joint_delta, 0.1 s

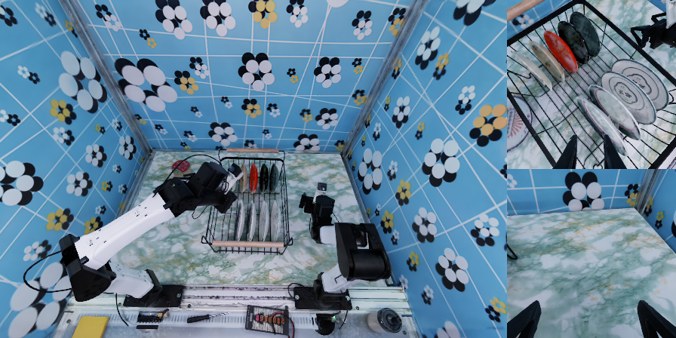R joints 0 89 22 43 8 4, 385 -331 93, 90 -15 -41, -16 -99 0, 93. L joints -48 83 84 -50 -3 -5, 267 25 277, 47 -44 -76, -67 -74 1, 26. Camera -121 -51 901, 63 0 -77, 1 -100 1

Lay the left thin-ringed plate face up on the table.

L407589547444465232501
